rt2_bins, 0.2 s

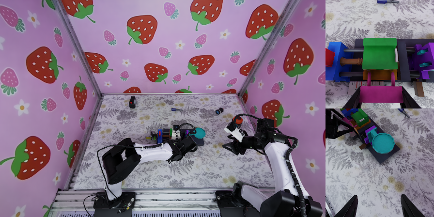R 231 -272 182, 42 52 -74, 77 -63 -1, 63. L 286 -8 84, 71 -2 -70, -3 -100 0, 52. Camera -123 66 883, 64 0 -77, -1 -100 0

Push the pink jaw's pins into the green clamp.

0 128 128 128 128 128 128 81 129 129 127 128 128 128 225
